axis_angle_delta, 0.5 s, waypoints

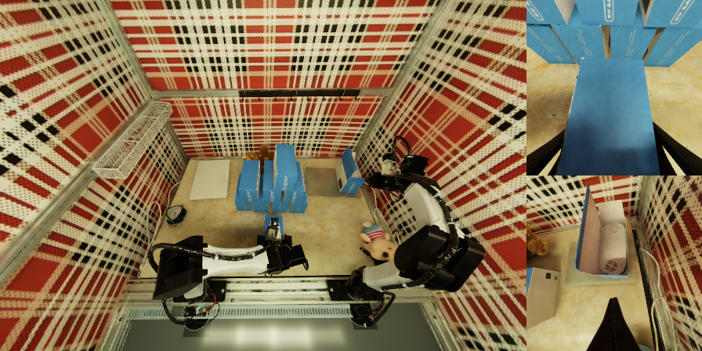R 399 -445 211, 68 2 -74, -12 -98 -14, 0. L 184 8 88, 71 -4 -70, -3 -100 3, 91. Camera -50 53 799, 63 0 -77, -1 -100 -1

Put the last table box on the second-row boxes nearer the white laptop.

right position: 0.0 0.0 -0.1; rotation: -0.05 0.14 -0.99 0.4
left position: -0.4 0.8 -0.4; rotation: 0.94 0.23 -0.25 2.6; gripper: 7.8
